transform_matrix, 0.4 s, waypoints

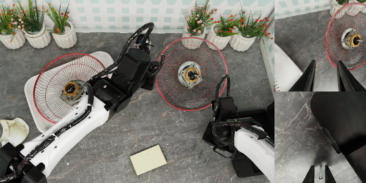R 289 -291 18, 15 -9 -98, -47 -88 1, 18. L 475 -51 203, 71 -38 -59, -39 -91 12, 32. Camera 72 1 867, 43 -3 -90, -2 -100 2
right matrix: 0.870 -0.469 0.152 0.289 -0.461 -0.883 -0.087 -0.291 0.175 0.006 -0.984 0.018; gripper: 0.018
left matrix: 0.587 -0.388 0.711 0.475 -0.147 -0.914 -0.377 -0.051 0.796 0.117 -0.594 0.203; gripper: 0.032

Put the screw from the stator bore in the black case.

right matrix: 0.865 -0.480 0.144 0.283 -0.472 -0.877 -0.091 -0.293 0.169 0.011 -0.985 0.012
left matrix: 0.592 -0.389 0.706 0.475 -0.149 -0.914 -0.378 -0.051 0.792 0.119 -0.599 0.201; gripper: 0.033
